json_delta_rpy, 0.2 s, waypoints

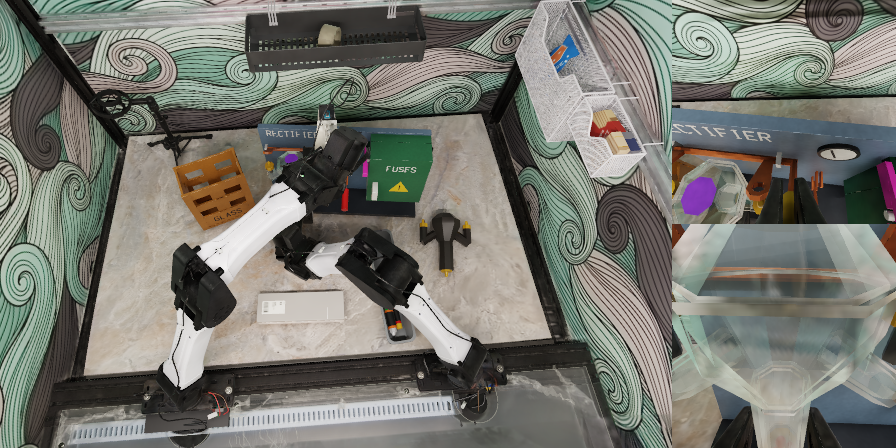R 463 46 110, 99 -12 -6, -12 -99 0, 34. L 465 -39 264, 86 0 -50, -1 -100 -2, 10. Camera -103 -26 992, 46 -2 -89, -7 -100 -1

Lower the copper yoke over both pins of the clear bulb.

{"right": {"grip": 0.24}, "left": {"position": {"x": -12.7, "y": -0.6, "z": -15.4}, "rotation": {"roll": -1.3, "pitch": -0.1, "yaw": -0.8}, "grip": 0.09}}
